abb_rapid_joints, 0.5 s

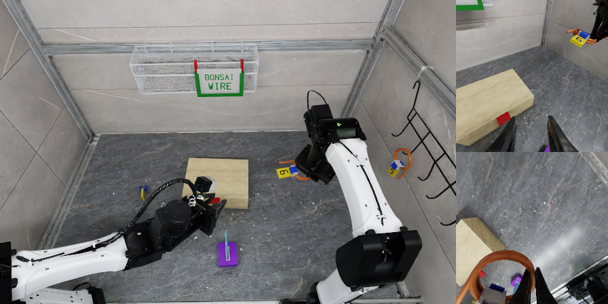R joints 5 90 98 -84 6 47, 313 -299 261, 24 -9 -97, -67 -73 -10, 8. L joints -61 74 44 9 -20 -10, 247 -27 241, 72 -61 -33, -62 -78 7, 36. Camera -129 -58 885, 65 0 -76, -1 -100 -1
T_ROB_R: MoveAbsJ [4.7,89.6,98.0,-84.5,6.4,46.7], vmax, fine, tool0;
T_ROB_R: g_MoveTo 7.7;
T_ROB_L: MoveAbsJ [-61.2,73.6,44.3,9.4,-20.1,-10.4], vmax, fine, tool0;
T_ROB_L: g_MoveTo 36.1;

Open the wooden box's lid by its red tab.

T_ROB_R: MoveAbsJ [3.6,96.4,98.8,-77.2,35.3,45.0], vmax, fine, tool0;
T_ROB_R: g_MoveTo 0.0;
T_ROB_L: MoveAbsJ [-62.7,86.7,60.1,-19.8,-33.1,-33.3], vmax, fine, tool0;
T_ROB_L: g_MoveTo 35.6;
